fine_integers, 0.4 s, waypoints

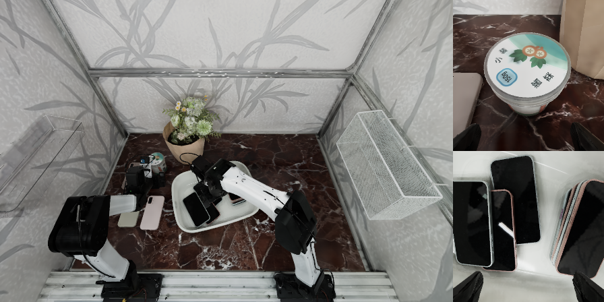R 299 12 120, 23 5 -97, 55 -83 9, 87. L 434 317 56, 84 2 -55, 2 -100 0, 87. Camera -60 -28 847, 62 0 -78, 0 -100 0
29911,1247,11980,29635,9020,3732,8699,43372,31694,5642,-27525,-300,-14874,8739

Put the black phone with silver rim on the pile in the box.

25186,8797,8327,27691,11681,8652,8794,43385,31694,5662,-27522,-299,-14880,8820
